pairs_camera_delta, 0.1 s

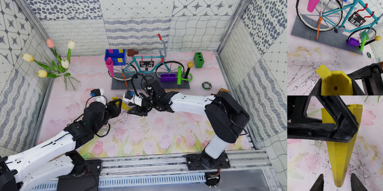R -68 65 826, -81 27 52, 8 -83 55, 36. L -129 34 787, 38 -48 79, 79 -27 -55, 36. Camera 858, -1 -51 -86

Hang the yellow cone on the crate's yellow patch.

R: position x=-8 y=+0 z=+5 rotation rx=+0.0 ry=-0.3 rz=+0.6 grip=-1 | L: grip=-36
